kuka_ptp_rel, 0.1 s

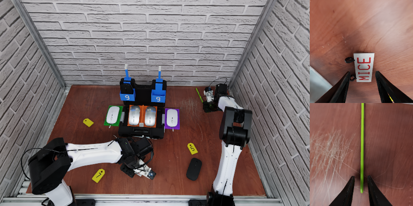R joints -11 133 101 -29 -12 -20, 549 -381 20, 49 10 -87, 19 -98 -1, 29. L joints -58 98 59 -43 -4 64, 176 39 33, 12 -8 -99, -84 52 -15, 60. Camera -119 -43 881, 63 -1 -77, 0 -100 2

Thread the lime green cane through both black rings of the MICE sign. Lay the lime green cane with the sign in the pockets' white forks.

R: PTP_REL {A1 0.05, A2 0.27, A3 0.08, A4 0.12, A5 0.02, A6 0.04}
R: GRIP(28.5)
L: PTP_REL {A1 -0.01, A2 0.23, A3 -0.17, A4 0.39, A5 0.00, A6 -0.01}
L: GRIP(59.6)
